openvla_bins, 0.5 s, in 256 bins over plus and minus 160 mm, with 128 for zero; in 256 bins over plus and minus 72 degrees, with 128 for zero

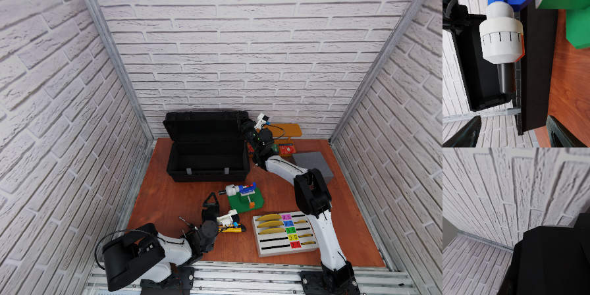R 85 -147 898, -48 -81 32, 0 37 93, 7. L -36 228 808, 10 -65 75, -3 75 66, 70. Camera 894, -2 -65 -76

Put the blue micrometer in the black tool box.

128 128 128 128 128 128 18 169 133 126 131 128 130 200
